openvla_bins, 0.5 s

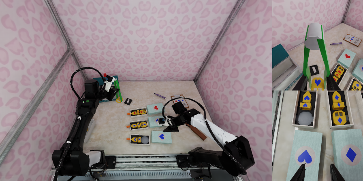R 197 265 799, -56 55 62, -5 -77 64, 40. L -135 -11 754, 58 -30 76, 78 48 -41, 32. Camera 893, 0 -64 -77

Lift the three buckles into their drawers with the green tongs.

128 128 128 128 128 128 110 157 156 104 128 152 155 60
